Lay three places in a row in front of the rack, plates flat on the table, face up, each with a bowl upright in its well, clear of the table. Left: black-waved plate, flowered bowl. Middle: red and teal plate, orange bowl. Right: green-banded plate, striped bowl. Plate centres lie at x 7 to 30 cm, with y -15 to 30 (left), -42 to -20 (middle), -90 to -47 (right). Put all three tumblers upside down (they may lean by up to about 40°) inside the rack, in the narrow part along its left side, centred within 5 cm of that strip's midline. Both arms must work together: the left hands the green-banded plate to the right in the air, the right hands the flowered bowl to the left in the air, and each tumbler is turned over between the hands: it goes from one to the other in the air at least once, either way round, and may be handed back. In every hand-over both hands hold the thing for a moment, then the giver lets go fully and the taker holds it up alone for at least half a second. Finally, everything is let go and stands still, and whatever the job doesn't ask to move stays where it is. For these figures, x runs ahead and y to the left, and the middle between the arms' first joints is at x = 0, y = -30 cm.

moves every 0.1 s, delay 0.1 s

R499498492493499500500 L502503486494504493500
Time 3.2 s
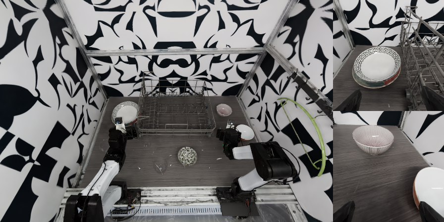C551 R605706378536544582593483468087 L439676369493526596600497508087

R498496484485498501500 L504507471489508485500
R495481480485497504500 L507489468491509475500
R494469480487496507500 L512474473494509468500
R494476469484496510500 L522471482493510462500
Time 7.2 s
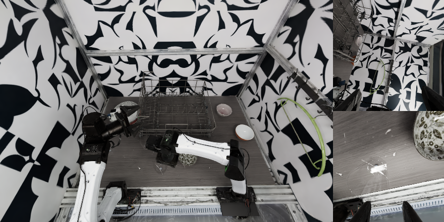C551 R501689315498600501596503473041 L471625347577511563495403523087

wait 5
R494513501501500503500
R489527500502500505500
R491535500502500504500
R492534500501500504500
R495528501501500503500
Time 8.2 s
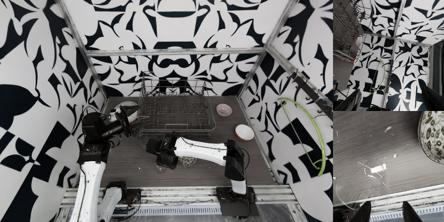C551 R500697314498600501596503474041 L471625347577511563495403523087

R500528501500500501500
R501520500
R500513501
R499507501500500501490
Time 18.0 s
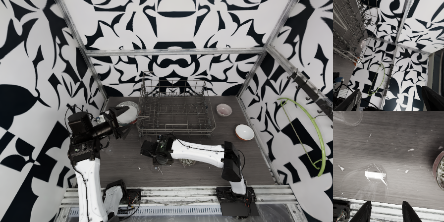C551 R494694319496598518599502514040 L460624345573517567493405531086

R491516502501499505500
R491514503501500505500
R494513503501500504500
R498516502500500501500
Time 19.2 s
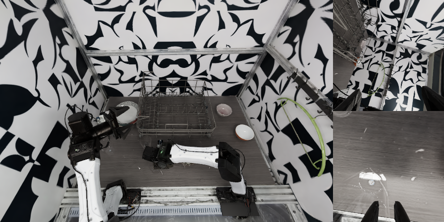C551 R494705319493598518599504515017 L460624345573517567493405531086

R500501501499500500492
hold
R500501500499500500493
R500501499499500500494
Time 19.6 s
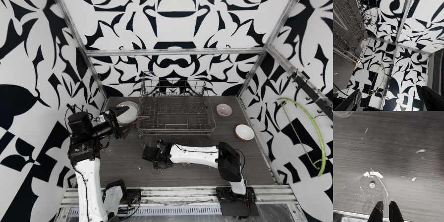C551 R493705319493598518599504515007 L460624345573517567493405531086

R507502498499500497494
R513503496498500494494
R512488496498500494494
R511474496498500495494
R504463498499500498494
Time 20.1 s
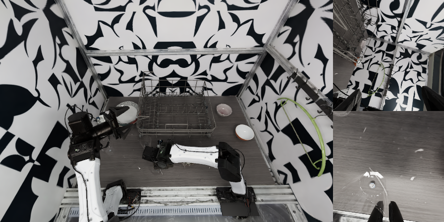C551 R494704319495598518599502515007 L460624345573517567493405531086

R495455501501500504494
R495466501501500504494
R500479500
R504488499
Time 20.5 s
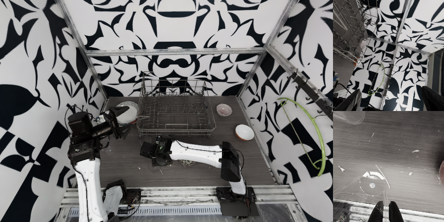C551 R493695319494598518599503515007 L460624345573517567493405531086

R503490499
R501489499
R500489499
R500489500
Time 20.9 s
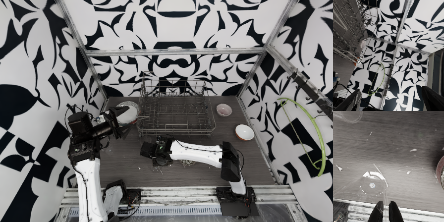C551 R494695319496598517599502515007 L460624345573517567493405531086

R499490500
R498490500500501503494
R498491500
R499492500
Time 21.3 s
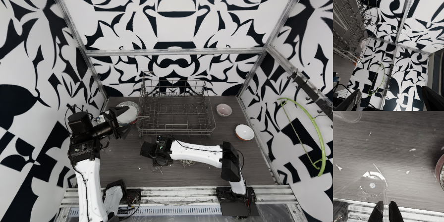C551 R494694319495598517599502515007 L460624345573517567493405531086

R500494500
R500498500
hold
R500503500
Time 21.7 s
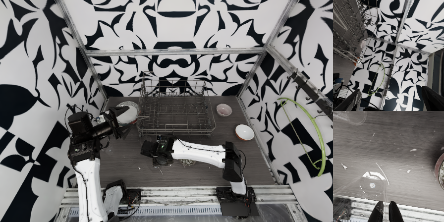C551 R493692319493598518599504515007 L460624345573517567493405531086

R500502500
R500502501
R500502500
R500502501
R500502501
R500502500
R500502501
R500502501
R500502500
R500502500
R487486507500502513495 L505500512501497500500
R474469514500504528495 L510500524502495500500
R472450522500507539495 L519504524501498500500
R474432527500508546495 L522508519499500499500
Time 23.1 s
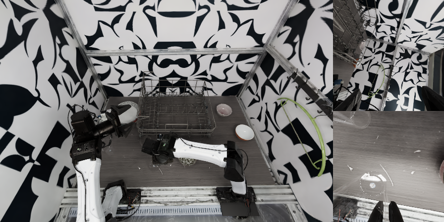C551 R491690321484597516598514512007 L463624347572516567494405529086

R478424530499508548495 L513507513
R481426531498506548495 L504507510498498498500
R489433537496506547495 L499505508498498499500
R494436541495505546495 L499505506
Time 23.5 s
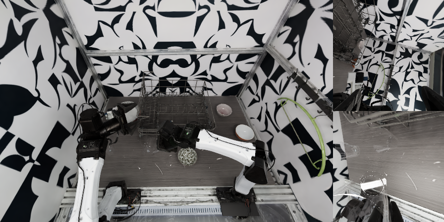C551 R490670331447583519584554500007 L467624350573515567494404529086

R499434549495506547495 L500505504
R501429554497507549495 L500504503
R498426548499505550495 L500504502
R495423540501504550495 L501503501
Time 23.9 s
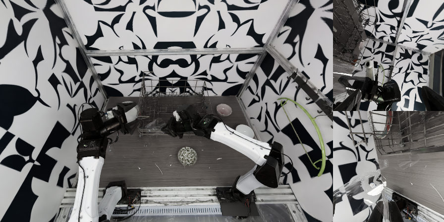C551 R495657350423559524557580482007 L467625351573516567493405530086

R488428525502501546495 L501503501
R486432515503500543495 L501502500
R485448504503499534495
R487463500502498527495
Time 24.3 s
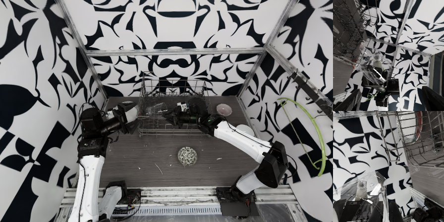C551 R494645361409530529523594474007 L467626352572517567493405531086

R491473498503498518495
R493478497505498513495
R494482497506498509495
R495486497506497507495
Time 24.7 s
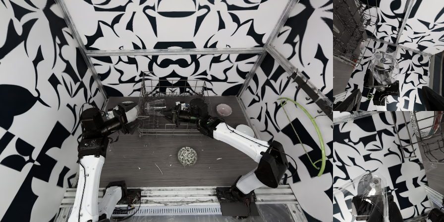C551 R492640361406518529509595471007 L467626352573517567493405531086

R496489497506497506495
R496490497506497505495
R496492497505498505495
R497493499505499504495
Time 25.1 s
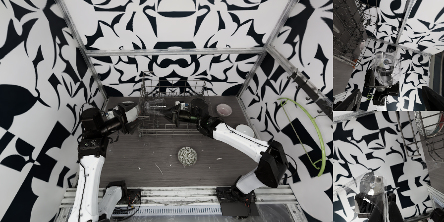C551 R491639361405515529507596473007 L467626352573517567493405531086

R498494500504500503495
R499495500
R499498500
hold
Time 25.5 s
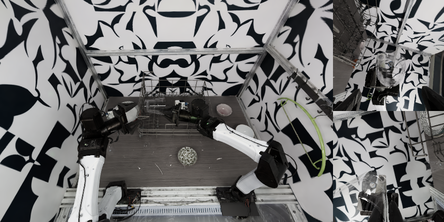C551 R491637361405510529503597476007 L467626352573517567493405531086

R499502500
R499503499
R500503500
R500503500 L507499512501498500500
R500502500 L515498525502496500500
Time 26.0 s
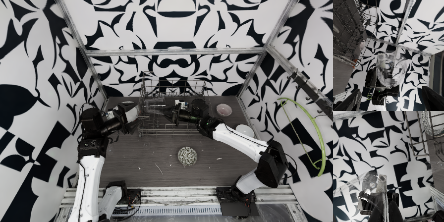C551 R491637361405510529503597477007 L467626352573517567493405531086

L519499530502496499500
L517501531501495499500
L512502528501495499500
L511501524501495499500
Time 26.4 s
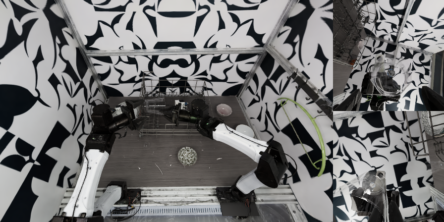C551 R491637361405510528503597477007 L475627358574516565494405531086

L512500519501497500500
L514503517500499500500
L508502514
L502498510
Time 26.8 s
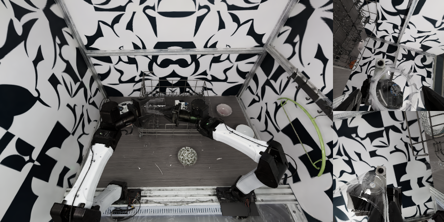C551 R491637361405510528503597477007 L480630362574518565494406532086

L498494507502497499500
L499493505502498499500
L499494505502498499493
L499495504501499500493
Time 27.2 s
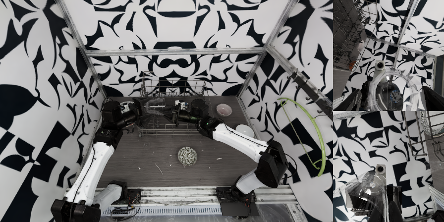C551 R491637361405511528504597476007 L481630363573517566493406532085

L500496504501499500486
L500497503501499500489
L500496502501500500474
L501496501501500500479
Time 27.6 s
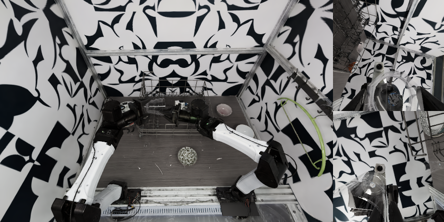C551 R491638361405511528504597476007 L480629364573517566493405532069

L501497500501500500460
L501497500500500500460
L501497500500500500460
L501497500
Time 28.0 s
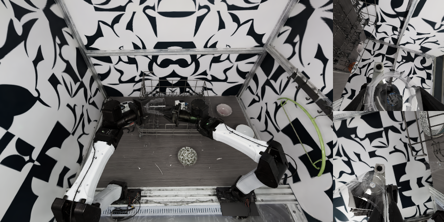C551 R491637361405511529504597476007 L481629365573517566493405531068

hold
hold
hold
R501491499502499502517
R501482498504499504517
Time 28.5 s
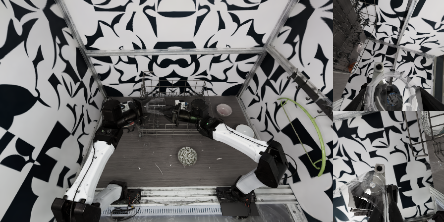C551 R491637361405510529503597477008 L481629365573517567494405531068

R502469497507499507513
R504457496509499510500
R503460494508497509500 L498501500
R503467491507496507500 L498501500
